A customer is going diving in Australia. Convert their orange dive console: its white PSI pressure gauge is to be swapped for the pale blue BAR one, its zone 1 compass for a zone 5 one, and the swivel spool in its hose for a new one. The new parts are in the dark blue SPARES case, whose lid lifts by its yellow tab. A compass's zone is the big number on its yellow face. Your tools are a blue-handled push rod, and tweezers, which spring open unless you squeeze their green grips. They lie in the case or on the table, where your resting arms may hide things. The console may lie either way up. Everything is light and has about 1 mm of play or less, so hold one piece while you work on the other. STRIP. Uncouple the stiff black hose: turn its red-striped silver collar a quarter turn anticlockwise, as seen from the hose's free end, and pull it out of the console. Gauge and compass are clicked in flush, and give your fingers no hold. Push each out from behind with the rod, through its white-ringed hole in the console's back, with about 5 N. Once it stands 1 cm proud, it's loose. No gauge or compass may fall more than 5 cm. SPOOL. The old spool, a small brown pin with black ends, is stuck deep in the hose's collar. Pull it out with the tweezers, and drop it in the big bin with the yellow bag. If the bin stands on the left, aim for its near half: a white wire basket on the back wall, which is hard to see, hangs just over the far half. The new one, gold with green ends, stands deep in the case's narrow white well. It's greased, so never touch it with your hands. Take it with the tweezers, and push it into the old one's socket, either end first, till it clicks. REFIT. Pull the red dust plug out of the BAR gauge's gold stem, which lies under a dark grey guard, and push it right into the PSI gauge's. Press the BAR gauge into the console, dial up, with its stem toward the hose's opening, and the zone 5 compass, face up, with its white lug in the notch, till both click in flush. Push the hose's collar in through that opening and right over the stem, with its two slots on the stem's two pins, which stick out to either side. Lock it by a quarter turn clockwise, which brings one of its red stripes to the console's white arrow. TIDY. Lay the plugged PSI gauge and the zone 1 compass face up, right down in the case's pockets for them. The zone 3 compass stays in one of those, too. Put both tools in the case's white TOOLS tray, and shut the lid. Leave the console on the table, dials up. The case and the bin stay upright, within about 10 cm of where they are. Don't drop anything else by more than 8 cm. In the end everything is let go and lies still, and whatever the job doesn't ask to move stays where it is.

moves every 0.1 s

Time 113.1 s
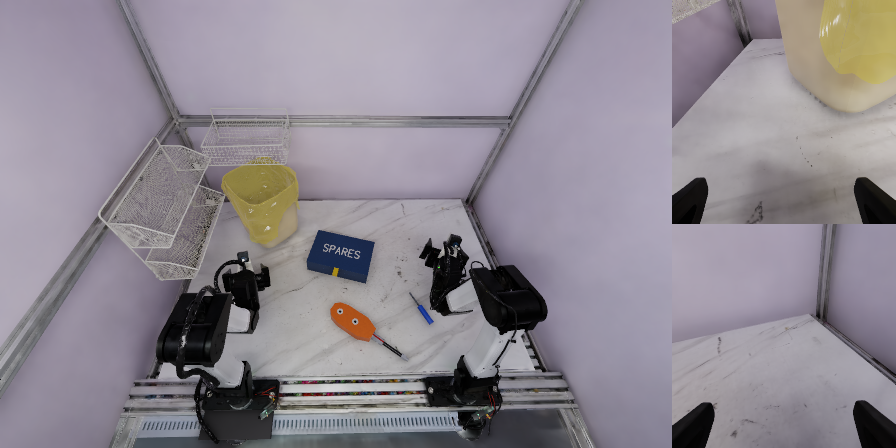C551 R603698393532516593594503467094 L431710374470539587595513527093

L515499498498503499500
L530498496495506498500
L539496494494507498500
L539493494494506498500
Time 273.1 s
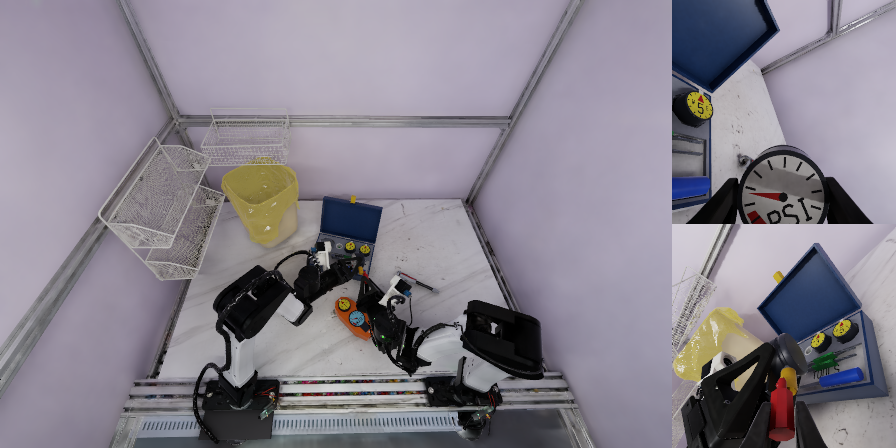C551 R531688353478509597565575508014 L525691370579502561529411466051

R494513498 L502492500502501498490
R494510498 L502493500
R495507497 L502494500
R496507497 L502494500
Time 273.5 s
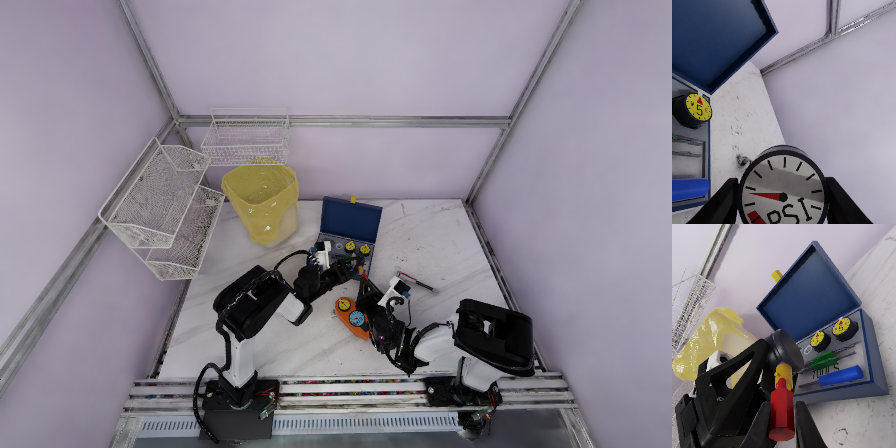C551 R530689353479508597564576508014 L525690371579501561529411465051

R495507497 L502495500
R496508498 L501497499
R496508498 L500502499
R497506498 L500504499
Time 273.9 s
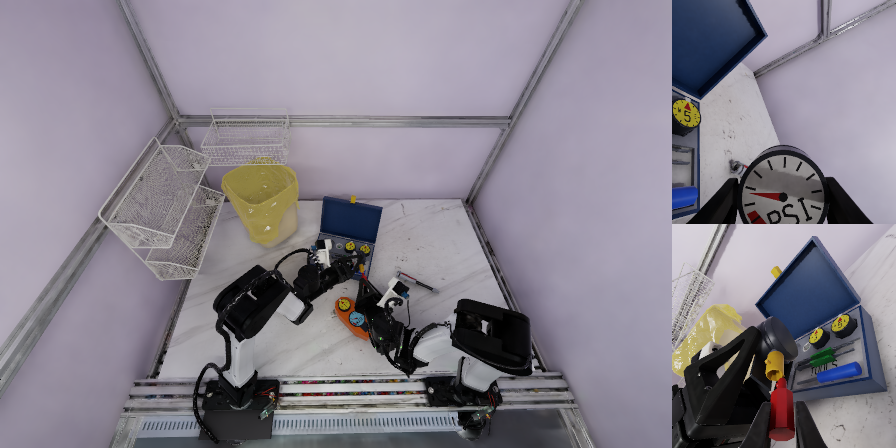C551 R530691353478509597565575508014 L525688371580498561527411463051

R498503499 L500504499
L499504499
L499504499
L500504499
L499504499
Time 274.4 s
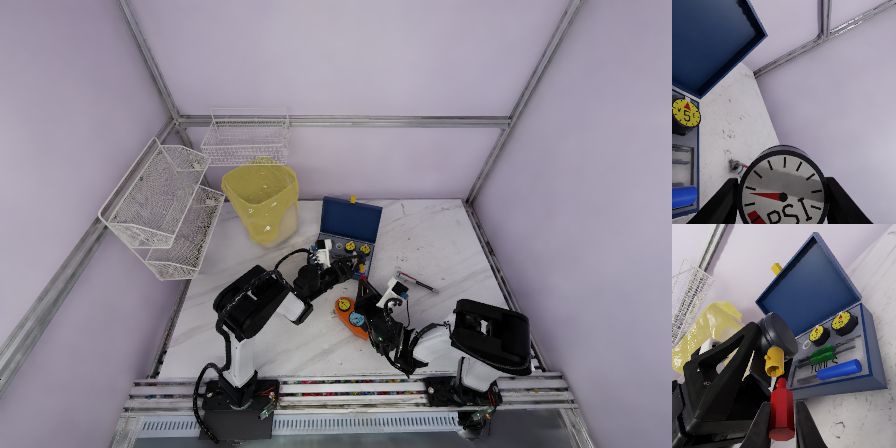C551 R529691352477509597566575508014 L526688371580498561527411463051

L499504499
L499504499
L499504499
L500504499
L500503499
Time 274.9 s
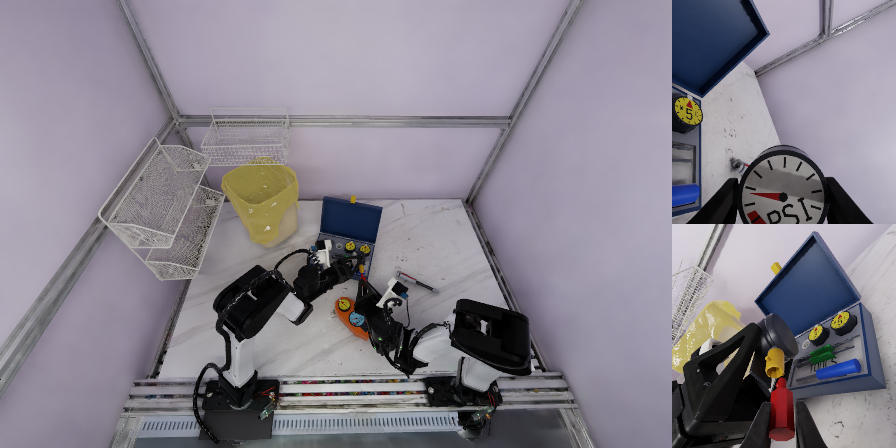C551 R529691352477510597566575508014 L525688371580499561527411463051

hold
hold
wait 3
R500496500
R500492500
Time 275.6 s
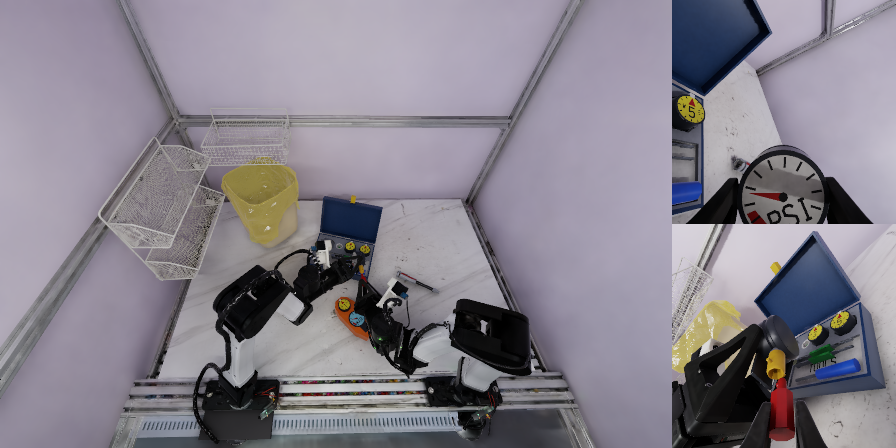C551 R529692352477510597567574508014 L525689371580500561527411464051

R500492500
R500490500
R499490500501500503490
R499491501501500503490
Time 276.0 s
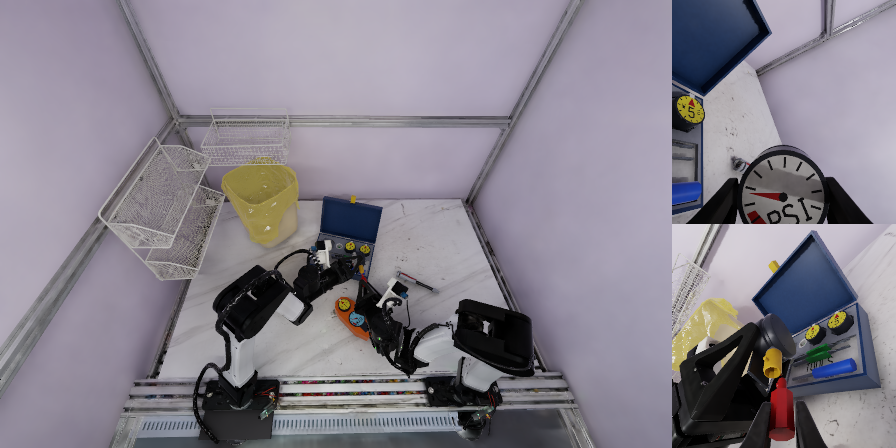C551 R529692352477511597568573507014 L525689371580500561527411464051

R499490501502500503490
R499490501502500503490
R499491501502500503490
R499492501
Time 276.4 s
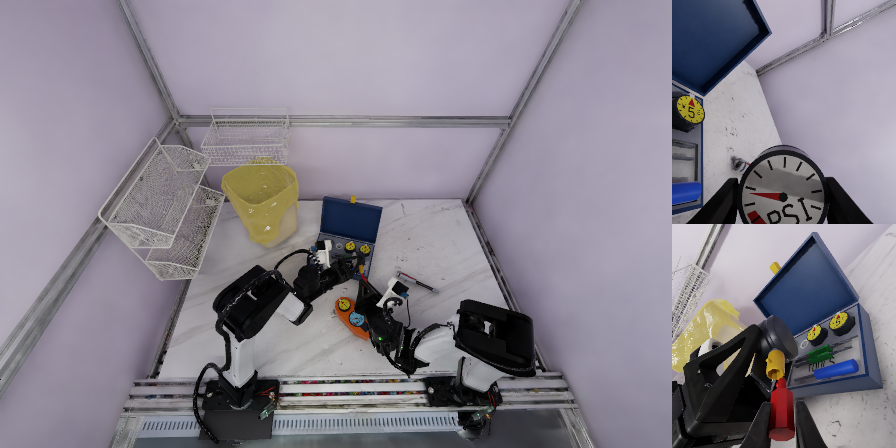C551 R529691352477510597567574508014 L525689371580500561527411464051

R499493501
R499495501
R499497500
hold
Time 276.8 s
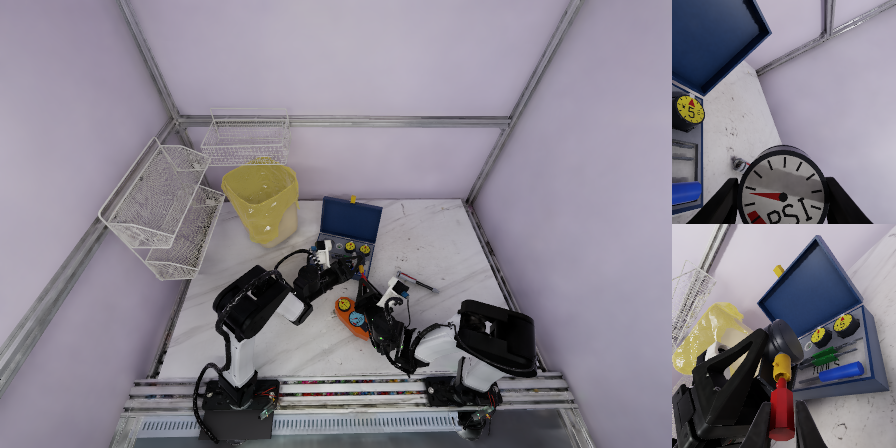C551 R529689352477509597566575509014 L525689371580500561527411464051

hold
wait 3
R500501501
R500501502
R499501506
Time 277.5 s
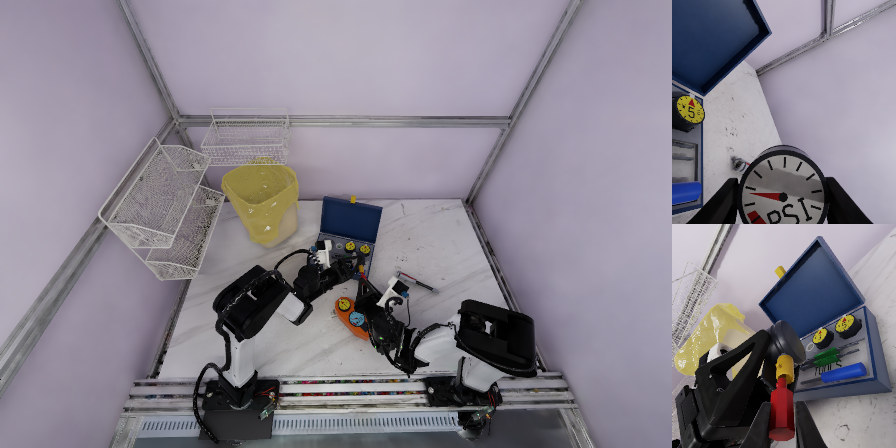C551 R529689352477508597565575509014 L525689371580500561527411464051

R499502508
R498503509
R499504510
R499505512
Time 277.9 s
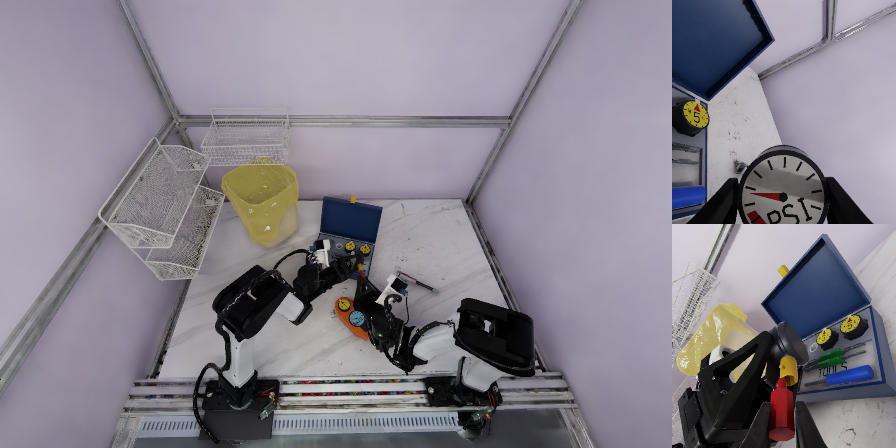C551 R528688354476508597565576510014 L524689372578500563528411465051

R500505513 L502500498
R501505512 L504500496
R502505509 L505500494500503500490
R503505508 L507500493501504500490
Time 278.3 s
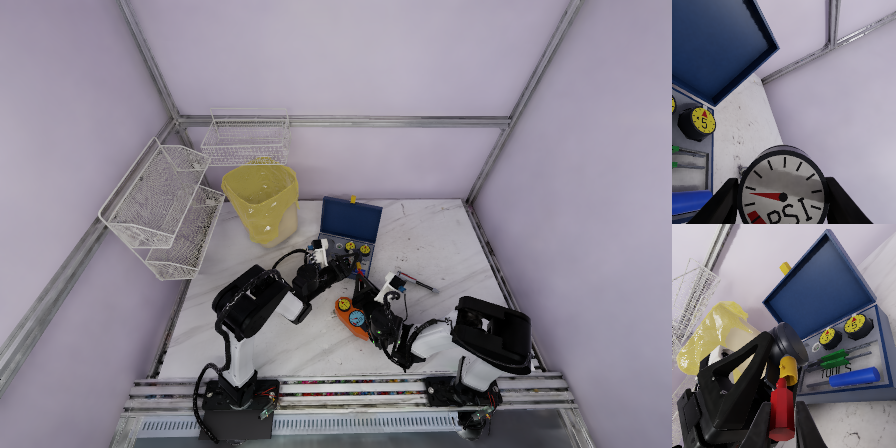C551 R527688355474508596564576511014 L523689373576500565529411466051

R504504507499502499490 L507500493501504500490
R504504507 L507500493501504500490
R504504507499502499490 L507500493501504500490
R504504506499502498490 L507500493501504500490
